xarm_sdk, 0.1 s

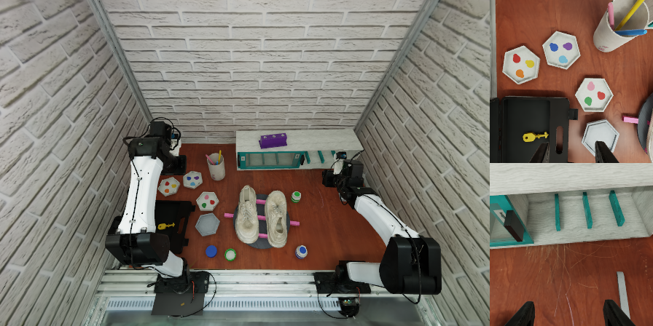R 397 -316 165, 80 -4 -60, -5 -100 -1, 54. L 332 318 280, 40 0 -92, 1 -100 0, 38. Camera -117 65 879, 63 0 -78, 0 -100 0
right.set_servo_cartesian([397.0, -316.3, 164.8, -179.4, -52.9, -3.3])
right.set_gripper_position(530)
left.set_servo_cartesian([331.6, 318.0, 280.1, -180.0, -23.6, 0.5])
left.set_gripper_position(366)

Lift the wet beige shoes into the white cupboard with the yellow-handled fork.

right.set_servo_cartesian([352.0, -343.6, 160.3, -180.7, -48.9, -1.9])
right.set_gripper_position(533)
left.set_servo_cartesian([331.4, 318.1, 280.0, -180.0, -23.6, 0.5])
left.set_gripper_position(365)
